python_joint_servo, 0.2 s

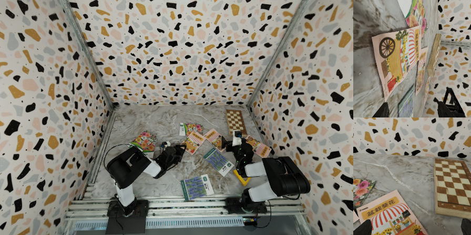R joints 3 86 11 61 1 -2, 358 -287 120, 97 4 -23, 5 -100 3, 95. L joints -46 102 28 50 -3 -92, 302 10 75, 68 -61 -40, 31 -26 91, 51. Camera -132 77 902, 64 -3 -76, -3 -100 2
right.servo_j([0.055, 1.497, 0.193, 1.072, 0.015, -0.030])
right.gripper.move(0.095)
left.servo_j([-0.797, 1.784, 0.492, 0.873, -0.060, -1.601])
left.gripper.move(0.051)

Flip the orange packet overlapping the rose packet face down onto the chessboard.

left.servo_j([-0.748, 1.875, 0.464, 0.987, 0.024, -1.556])
left.gripper.move(0.050)
